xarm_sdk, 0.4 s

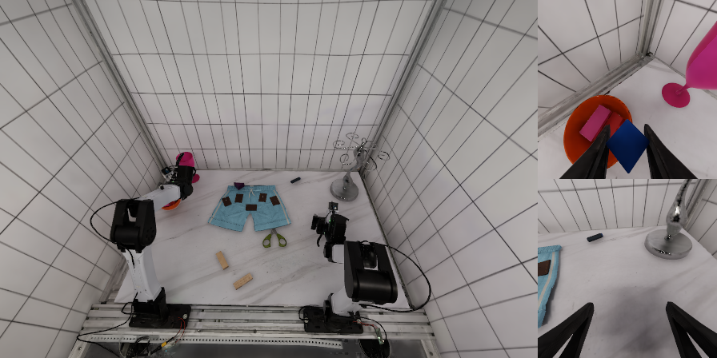R 384 -330 67, 89 -5 -45, -7 -100 -3, 93. L 509 388 97, 50 61 -62, 78 -63 0, 41. Camera -124 -89 880, 67 2 -74, 2 -100 -1
right.set_servo_cartesian([383.7, -330.2, 66.5, -176.2, -62.9, -7.1])
right.set_gripper_position(850)
left.set_servo_cartesian([508.8, 387.9, 96.6, -179.8, -51.9, 50.7])
left.set_gripper_position(375)

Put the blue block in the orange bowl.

right.set_servo_cartesian([383.8, -330.2, 66.7, -176.3, -62.9, -7.1])
left.set_servo_cartesian([496.7, 414.9, 110.1, -179.6, -53.6, 56.9])
left.set_gripper_position(0)
